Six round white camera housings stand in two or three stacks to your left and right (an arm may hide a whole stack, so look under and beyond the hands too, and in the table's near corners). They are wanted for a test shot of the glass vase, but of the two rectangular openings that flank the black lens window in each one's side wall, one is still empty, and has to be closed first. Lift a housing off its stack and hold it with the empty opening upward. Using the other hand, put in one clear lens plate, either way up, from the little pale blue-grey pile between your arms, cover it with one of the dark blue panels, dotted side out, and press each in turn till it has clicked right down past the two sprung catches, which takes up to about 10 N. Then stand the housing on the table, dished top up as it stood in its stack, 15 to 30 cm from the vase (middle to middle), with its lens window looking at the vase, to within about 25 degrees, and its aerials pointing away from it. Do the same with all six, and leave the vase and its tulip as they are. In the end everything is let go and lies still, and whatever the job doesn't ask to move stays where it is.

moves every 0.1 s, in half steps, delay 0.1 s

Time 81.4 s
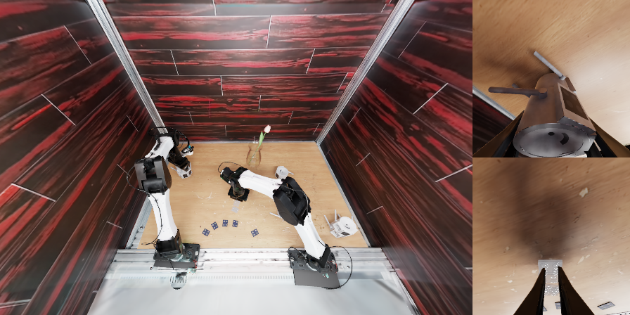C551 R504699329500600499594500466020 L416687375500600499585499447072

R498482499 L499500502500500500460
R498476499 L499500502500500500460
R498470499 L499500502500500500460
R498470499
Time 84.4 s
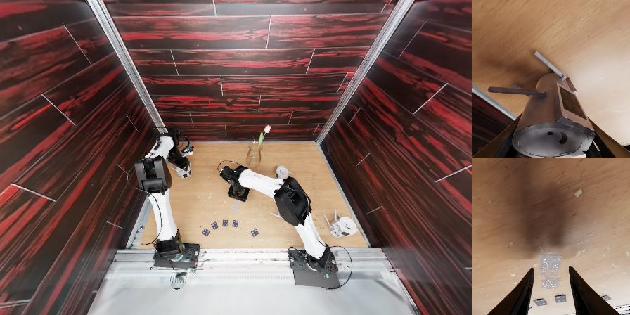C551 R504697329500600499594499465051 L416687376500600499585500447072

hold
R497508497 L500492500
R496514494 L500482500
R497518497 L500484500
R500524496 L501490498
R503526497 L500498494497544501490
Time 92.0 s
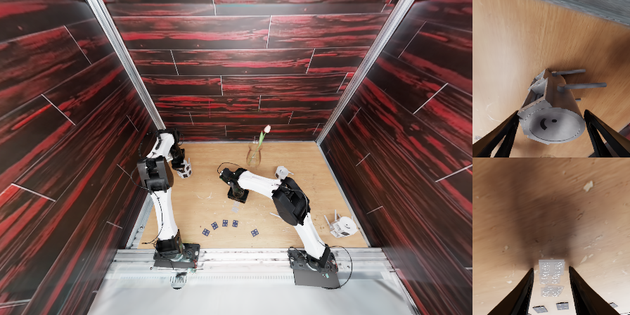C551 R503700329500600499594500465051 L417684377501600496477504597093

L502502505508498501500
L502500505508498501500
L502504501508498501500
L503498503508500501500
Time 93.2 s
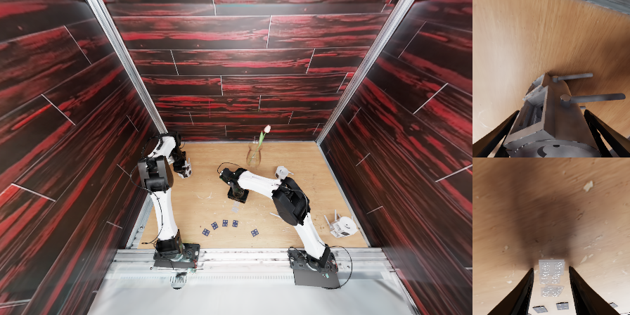C551 R503700329500600499594500465051 L417688376500600498477502597093

L501492503
hold
L501506498
L501506498
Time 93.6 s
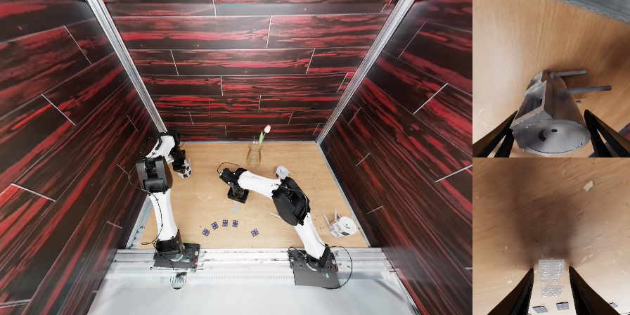C551 R503700329500600499594500465051 L417686377500600500477500597093

L501504498
hold
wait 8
R500500500500502500473 L500502500498500499460
R500500500500502500473 L500502500498500499460
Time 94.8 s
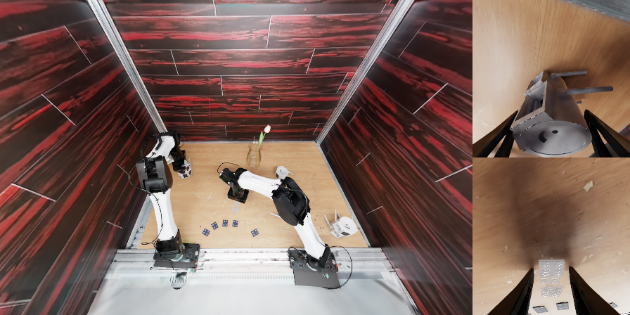C551 R503700329500600499594500465039 L417686377500600500477500597074

R500500500500502500486 L500502500498500499460
R500500500500500500493 L501504498498500499460
R500500500500500500493 L500504500498500499460
R500500500500500500493 L500502500500500500460
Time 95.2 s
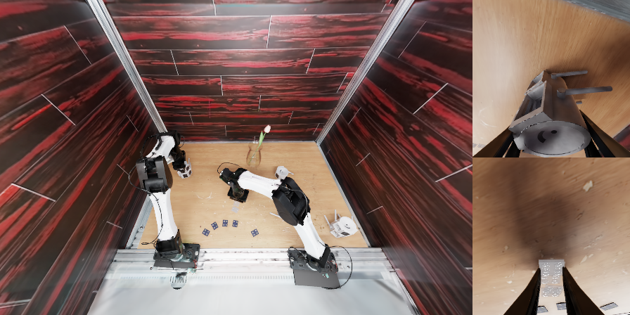C551 R503700329500600499594500465032 L417686377500600500477500597072

L499504502
L499502502
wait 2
R504476500503498499490 L504476502503504499490
R506454500 L506448500505508498490
R511430500505494498490 L519438495513524495490
R516410502509490499490 L532438489518536492490
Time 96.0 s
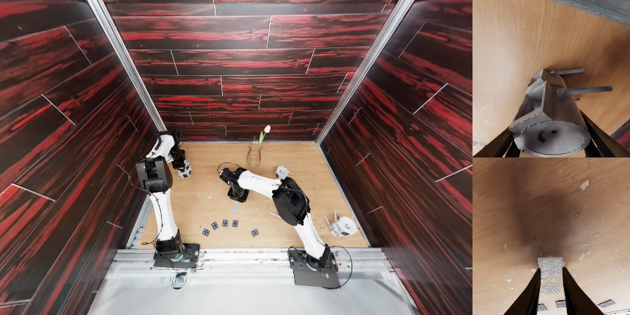C551 R504698328501600498594498465032 L417683377501600501479499598072

R527394502511488500490 L549444481523546490490
R535380504514484502490 L557442489532552491490
R529404508513488501504 L540450501531540493490
R536408508513486499490 L540456508533540494490
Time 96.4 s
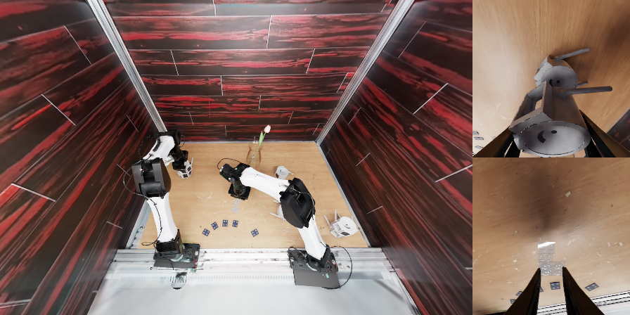C551 R506685328501600502596500470032 L425679372507600506499494600072

R544412509512486498493 L543462507535544495490
R540428508510490497493 L533468503528534496490
R544414509513490499493 L541460506532538496490
R547406511515488500490 L546458508539542494490
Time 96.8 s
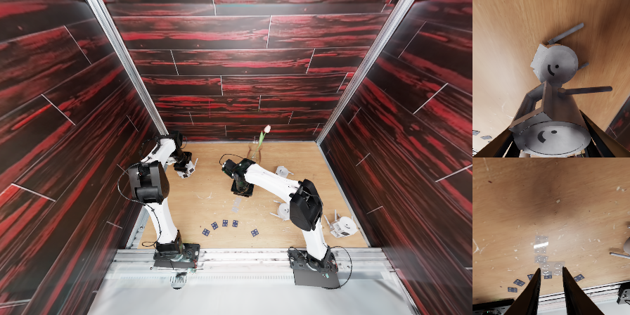C551 R510678328502600504597499475032 L430678372511599513515486598072

R539422510513490501490 L537464504532534496490
R545414512513488501490 L541460506535538495490
R551410512513488499490 L545460512538542496490
R544426509512490498504 L536466506534534497490
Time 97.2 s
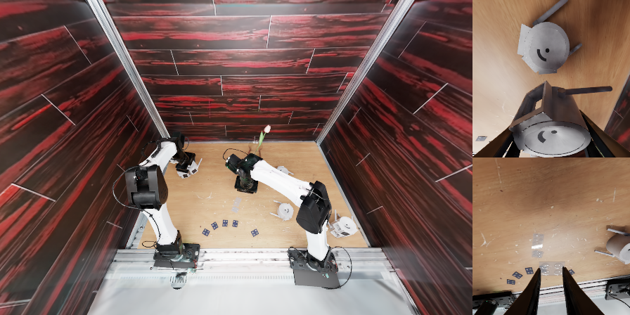C551 R515668329502600507598499480032 L436677370516597520530476592072

R551418508513488499500 L543464505536538497490
R555414507515486500490 L546462508540542497490
R565406509517484501490 L554462505545548497490
R568400513519484501490 L561460503547552496490
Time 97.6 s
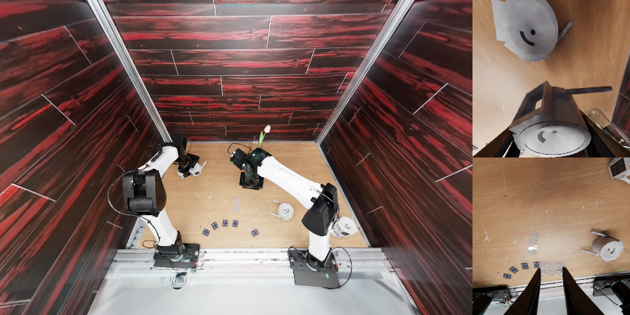C551 R521659329502599511599500485032 L442677366521594525546468583072

R569414515517484501490 L562458508550554494490
R566430518515484500490 L561456510552554495490
R558456517513486499504 L561458510554554496490
R549472518512488498500 L563458509554554496490
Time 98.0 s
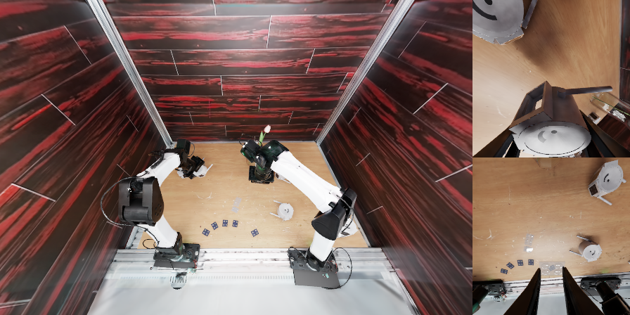C551 R529650332501599516600501491032 L451676364530590532563456564072

R534490516510490497490 L565456509555554497490
R524506516508492497490 L565454511557552497490
R515506515507494499490 L565454511558552496490
R512498513508496501504 L563452511558552496490
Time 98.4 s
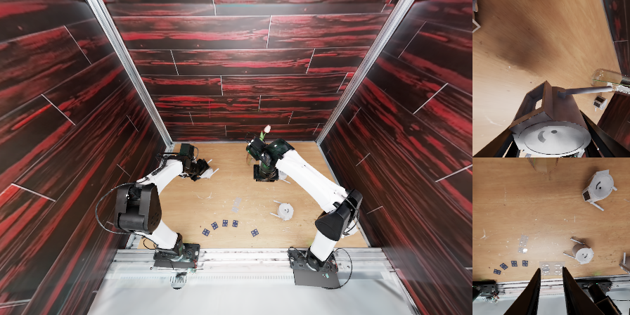C551 R533651333502599516600499494032 L459676361539584537575447540072

R510490513510498502500 L565450511560552496490
R509490510510498502490 L565450509562552495490
R510490508508500501490 L568448508562552495490
R510488506508500501490 L566446508563550493490
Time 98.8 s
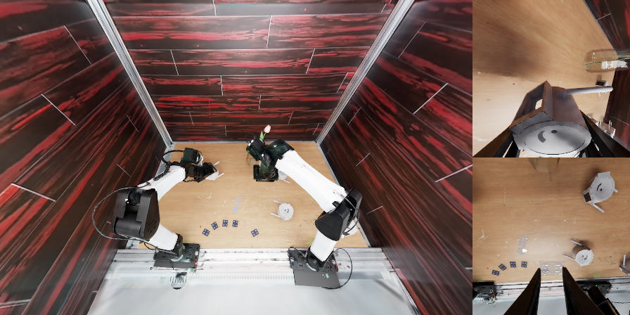C551 R533652334502599517600499495032 L468677358549578540581443513072

R510486506507500503504 L565444509565550494490
R507488503506500502500 L566444508566550492490
R504492502504500502490 L566442508568550493490
L569442506568550493490
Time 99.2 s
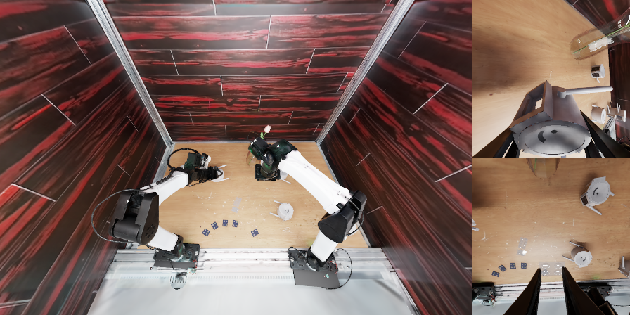C551 R534649334501598520600500495032 L476677356558570541580442485072

R498504499500500500504 L569440505570548492490
R498504499 L568438502570548492490
R498502499498500499490 L566438501571548490490
L566436501571546490490
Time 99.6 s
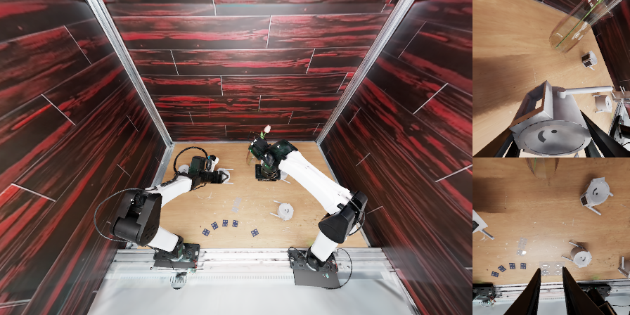C551 R534650334501598520600500495032 L485676354567562541574448458072

R498500499500500500504 L566438501572546488490
L568444498571546490490
R497498501500500500490 L568450498571546490490
L567454495569544489490
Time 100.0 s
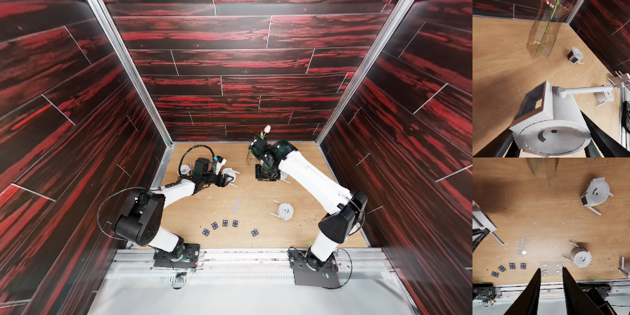C551 R534650334501598520600500495032 L493674352576551540562459433072

R497498501500500500504 L566454492570544488490
L565452490572542488490
R499500502500500500490 L563448489573542486490
L564446487573542486490
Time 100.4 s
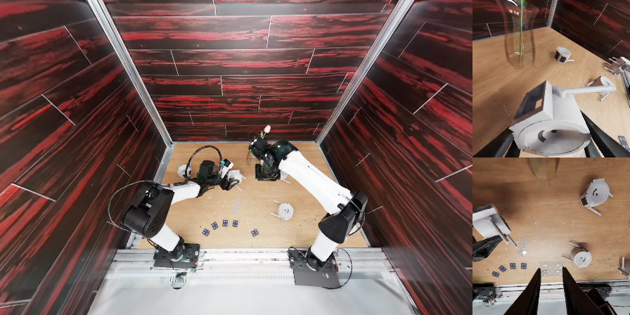C551 R534649335501598520600500495032 L502675350584543535548475416072

R500502500498500499504 L562448486573542485490
L563448485573540485490
R500504500498500499490 L561448484574540483490
R500506500 L561444482575538481490
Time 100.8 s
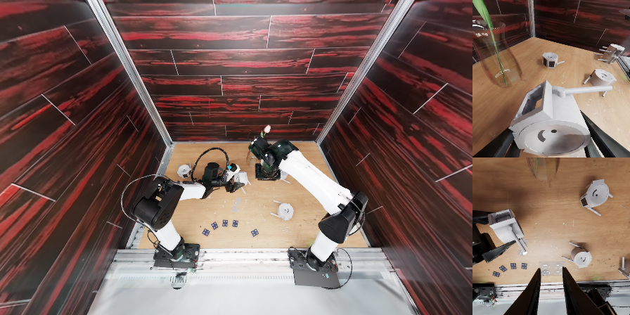C551 R534649335500598521600501495032 L511675348590534528531494405072

R501506498498500499504 L561440484577538480490
R501506498 L563436485578538478490
R501506498498500499490 L564430487579536476490
R501506498 L562430486579536476490
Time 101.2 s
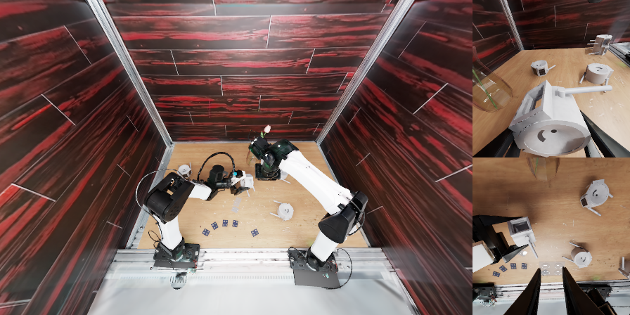C551 R534649335500598521600501495032 L519676345595526519515516402072

R501506498498500499504 L559432483580536474490
R501504498 L558436480578534473490
R501504498498500499490 L553440481573532474490
R501504498 L547442480568528476490
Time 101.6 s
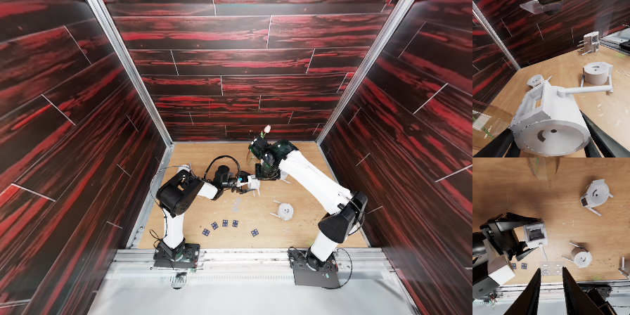C551 R534649335501598520600500495032 L528675343598516509502540408072

R501504498500500500504 L537442483562524476490
L523446486550518479490
R500500500500500500490 L518450488542516481490
R497494503 L518454488540514482490
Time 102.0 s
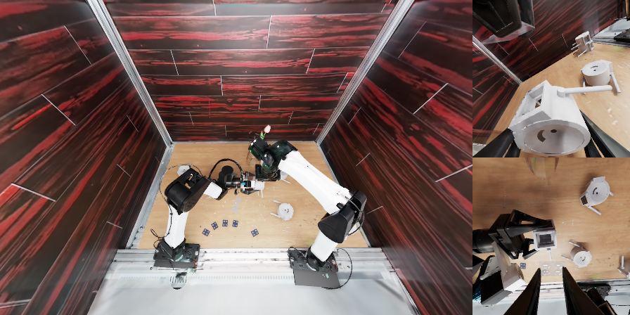C551 R534650334502598519600499495032 L532673342599511503497554416072

R497494503502500501504 L521454487540514482490
R497494503 L521458485538514481490
R498494504502500501490 L521458485538514481490
R498494504 L518458488535512482490
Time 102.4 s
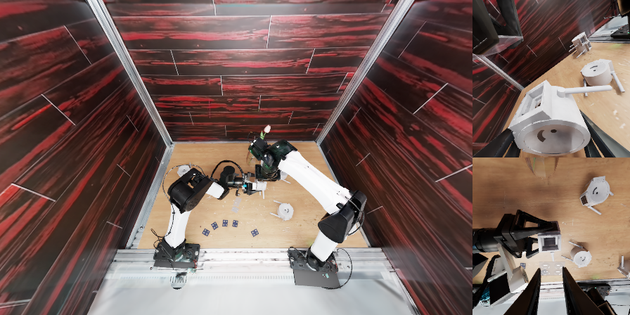C551 R534650334502598519600499495032 L535673341600508499495562422072

R499496502502500501504 L511458489531510482490
L506458492526508485490
R500500500500500500490 L502460494523506486490
L502460494521506487490
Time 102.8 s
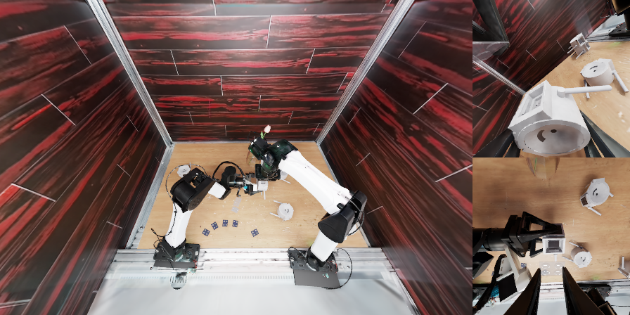C551 R534650335501598520600500495032 L537673340600506497494566425072

R500500500500500500504 L500462494521506487490
L500466496518504488490
R500500500500500500490 L501472498515502491490
L500478500509500493490
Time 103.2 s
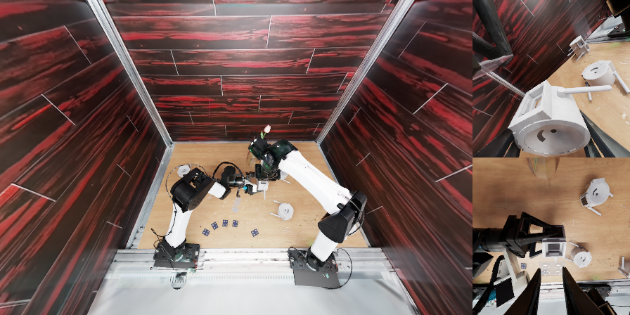C551 R534650335501598520600500495032 L537670339600503495495571429072

R500500500500500500504 L500484500506500496490
L500490500
R500500500500500500490 L500494500
L499494502
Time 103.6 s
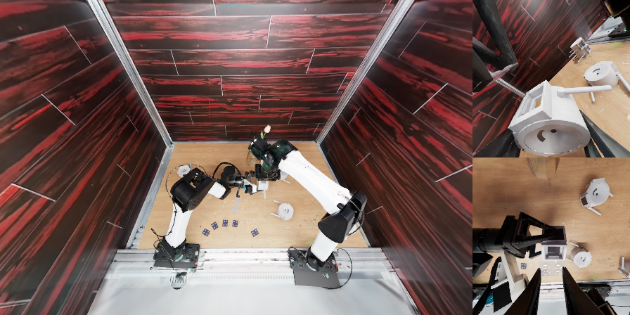C551 R534650335501598520600500495032 L537668339600501495496572431072

R500500500500500500504 L499496502
L499496502
L500496500
R500500500500500500490
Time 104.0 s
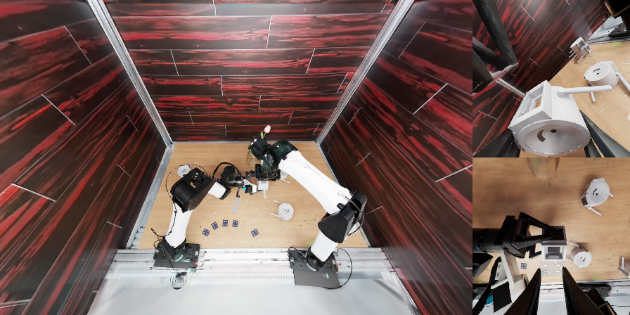C551 R534650335501598520600500495032 L537668339600501495496572431072

L500496500
R500500500500500500504 L500496500
L499496502
hold
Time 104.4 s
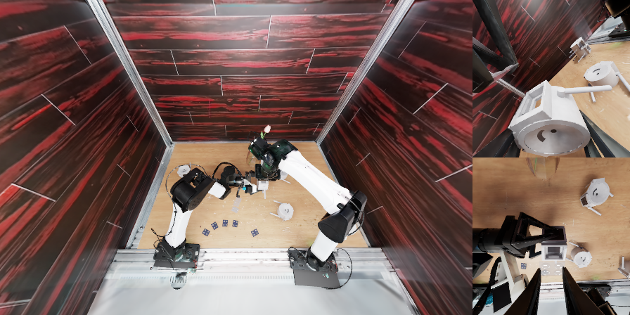C551 R534650335501598520600500495032 L537668339600501495496573431072

R500500500500500500490
hold
R500500500500500500504
hold
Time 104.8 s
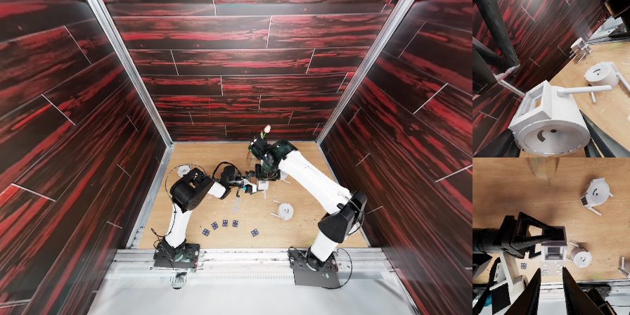C551 R534650335501598520600500495032 L537668339600501495496572431072

R504512502499502502500
R504522502498504504490
R504530502498504504490
R504522502498504504504
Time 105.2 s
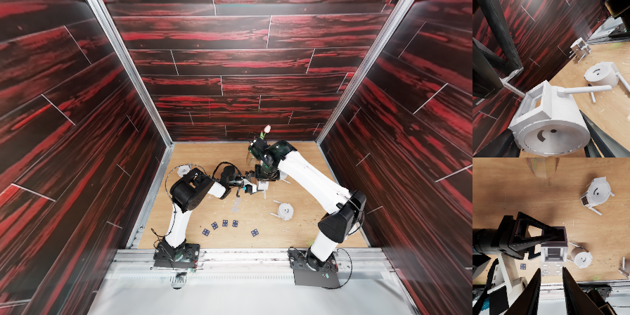C551 R534653335502598519600499495032 L537668339600501495496572431072

R503512503500504506500
R503510503501506507490
R504516500500506506490
R503514497500504506490
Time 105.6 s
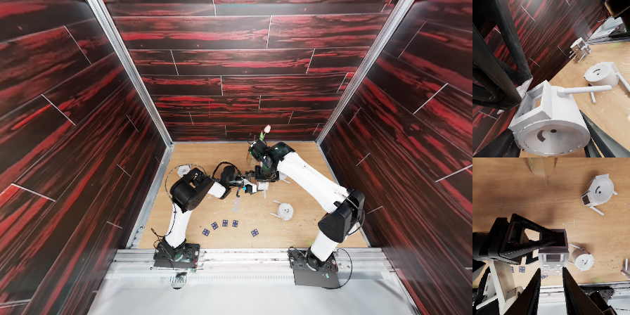C551 R535656335502598518600499493032 L537668339600501495496572431072

R503508499501504507504
R503506499501504507500
R503502497501504507490
R503498497501502507490
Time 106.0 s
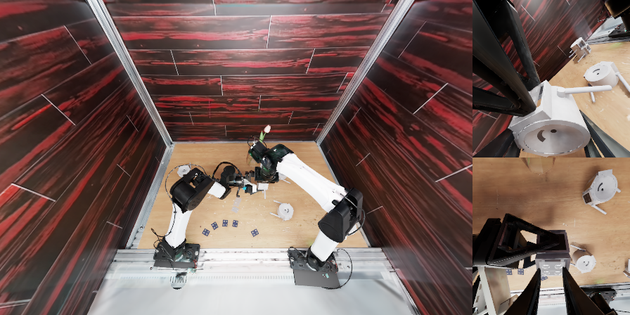C551 R535658336502598518600499493032 L537669339600502495495572431072

R502496494501502507490 L501496498
R502494494500502506504 L500496500
R504496495 L500496500
R502494494500502504490 L500496500
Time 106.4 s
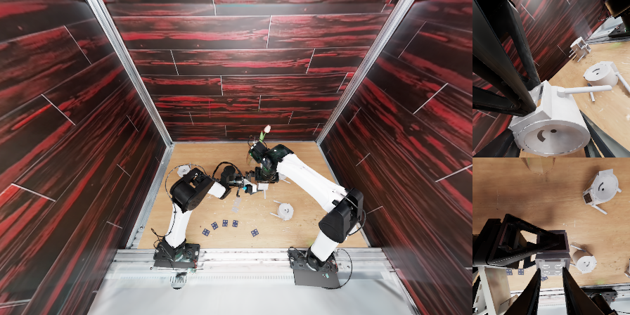C551 R535658336501598518600500493032 L537669339600502495495572430072

R502496494 L500496500
R502496496501502503504
R503496497
R503498499500502500490
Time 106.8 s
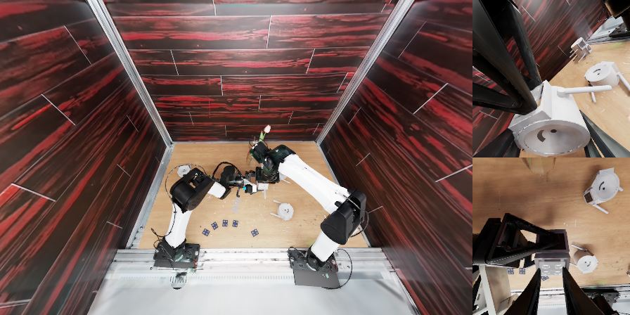C551 R535657335500598519600502492032 L537668339600501495496573431072

hold
hold
R501500498500500500504
R501500498500500500514
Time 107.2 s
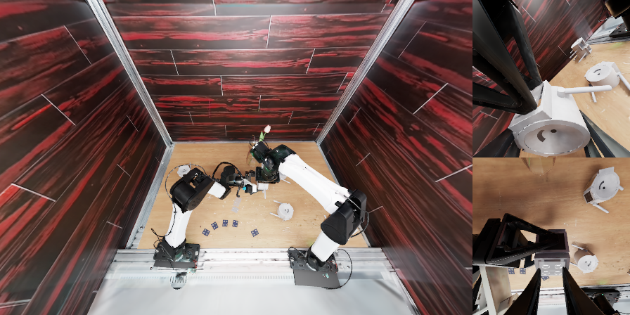C551 R535657335499598519600502491032 L537668339600501495496573432072

R501500498500500500508
hold
hold
hold
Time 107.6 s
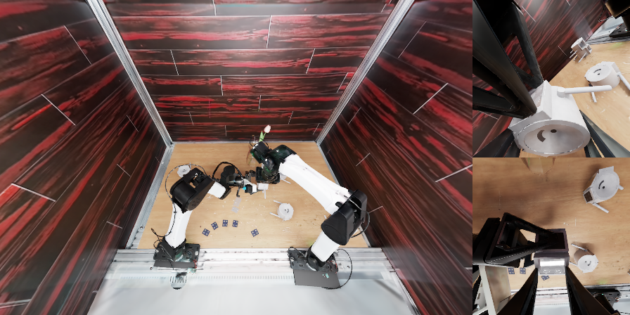C551 R535657335499598519600502491040 L537668339600501495496573431072

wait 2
R500494504
R503488508
R503488508500498500460
R501488507500498500460
R498492506500498500484
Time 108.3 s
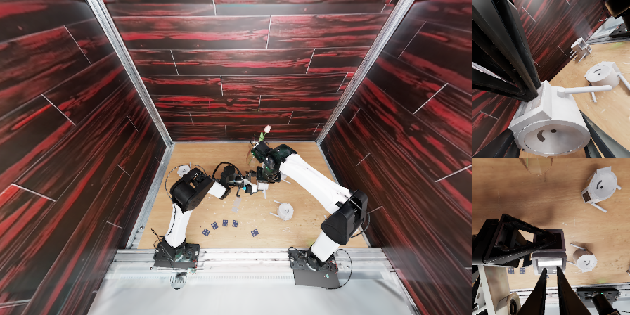C551 R536657336500598518600502490000 L537668339600501495496573431072

R496494505
R496496505
R495496507
R496498505
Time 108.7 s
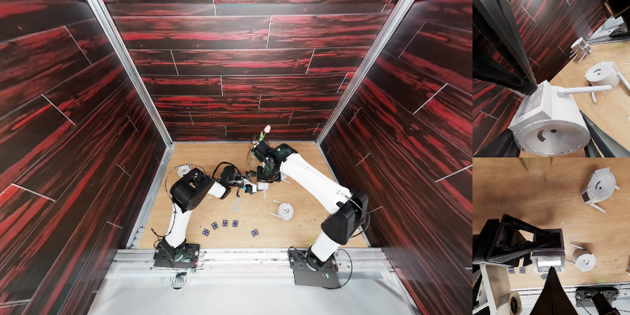C551 R536656336499598519600502491000 L537668339600501495496573431072

R497502503
R497506501
R497508501
R497508501
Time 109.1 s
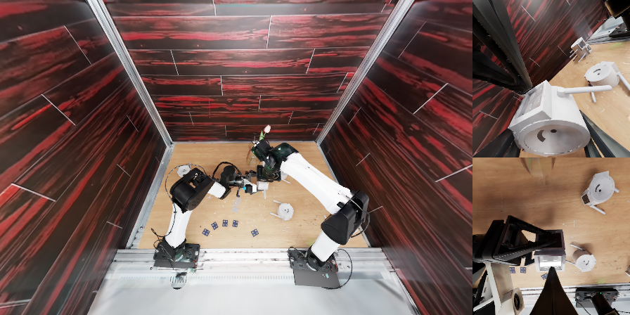C551 R536655336499598519600502491000 L537668339600501495496572431072

R497504501
hold
hold
hold
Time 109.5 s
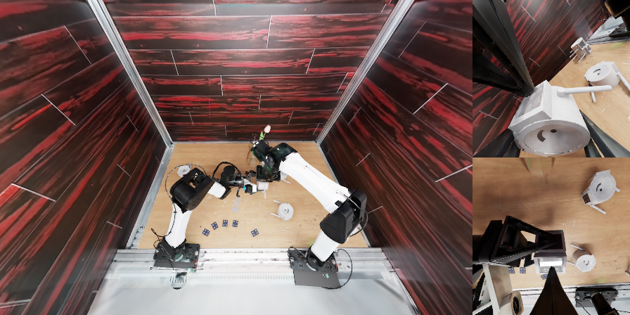C551 R536656336500598518600502491000 L537668339600501495496572431072

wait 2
R500504500
R498506499
R497510501
R499512502
R499516502
R499518502
R499526502
R501528503
R501534503
R500536504
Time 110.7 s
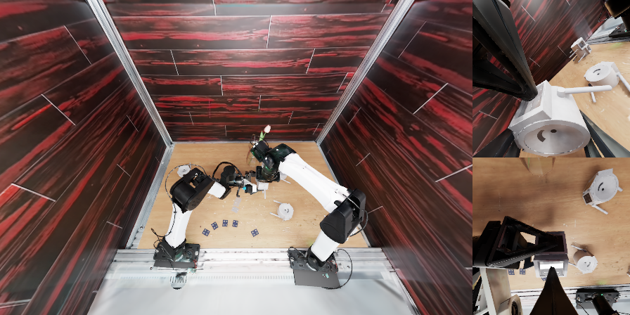C551 R535658336500598518600502491000 L537669339600502495495572430072

R500544506502496516500 L500496500
R497550507502494531500 L500490500506500496490
R499552508503494529500 L500482500509500493490
R496548509501496518500 L502472501513500490490
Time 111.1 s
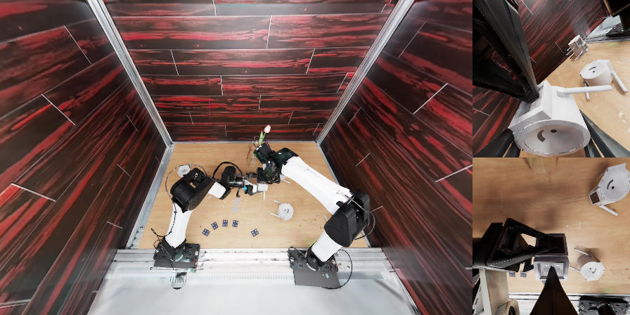C551 R536662337488597521599514492000 L537672340600506496493568427072

R497550507498496506500 L503470499513502490490
R498550504 L502468496513502490490
R502554501494498498500 L505466493513504488490
R504558500493498497500 L506466492513506488490
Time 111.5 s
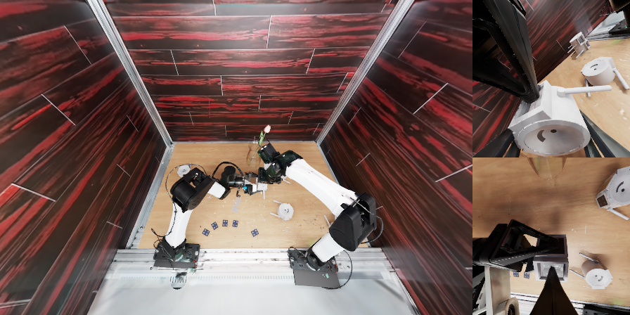C551 R535663339485596523598517494000 L536673341600506498494568426072

R504562500493500497500 L506466492513506488490
R506566500493500497500 L506462492513506488490
R506568500493500495500 L506462492513506488490
R507568499492500494500 L506462492513506488490
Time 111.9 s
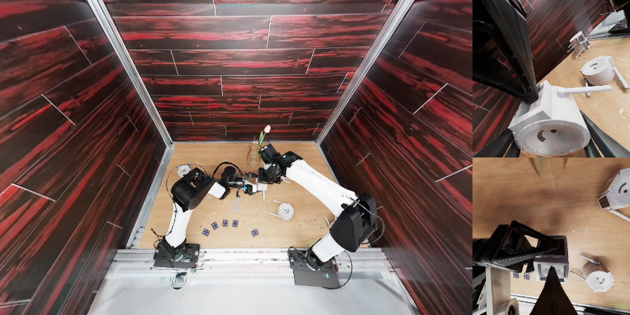C551 R535663339483596524598519495000 L536673341600506498494567426072

R508566497490500494500 L506462492513506488490
R507566494477498493500 L505462493513506488490
R507566492464496494500 L505462493513506488490
R509568489455494493500 L505464493515504489490
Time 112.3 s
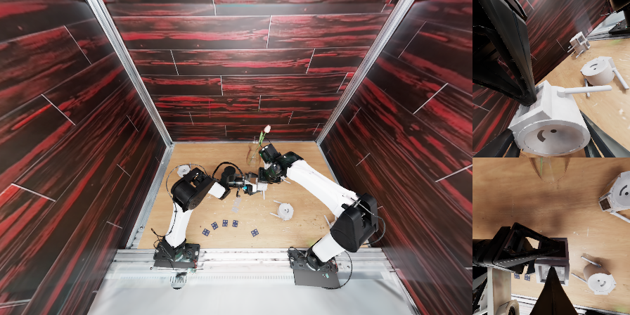C551 R535663340482596522598520495000 L536673341600506498494567426072

R509568484449492492500 L505466493515504491490
R509568482460494492500 L505466493517504490490
R509568482471496492500 L505466493517504490490
R509568484480498492500 L505466493517504490490
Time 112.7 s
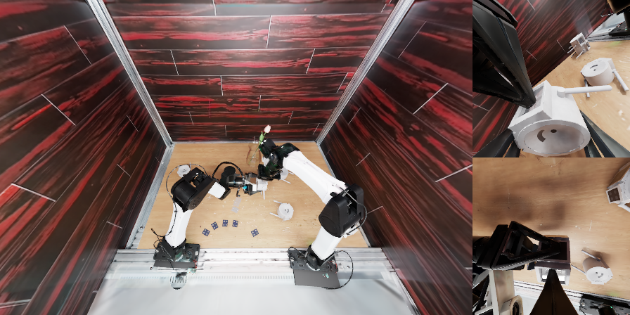C551 R535663340480598507598520494000 L536673340600506497494566425072

R509568489482498491500 L503466497517502490490
R507568492484498491500 L502468501517500490490
R507568494487498490500 L503466503515500491490
R506568496487498490500 L502468505513498490490
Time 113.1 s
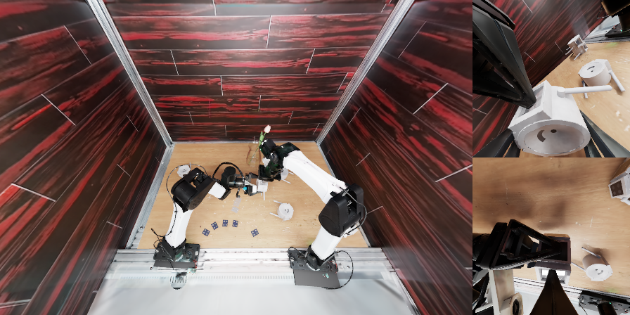C551 R535663339480598505598520494000 L536673339600506495492567426072

R507568499489498491500 L501468507513498490490
R507566499489498491500 L501468507513498490490
R506550496489498491500 L501468507513498490490
R506534492489498491500 L501468507511498489490
R506518490489500491500 L500468506510498491490
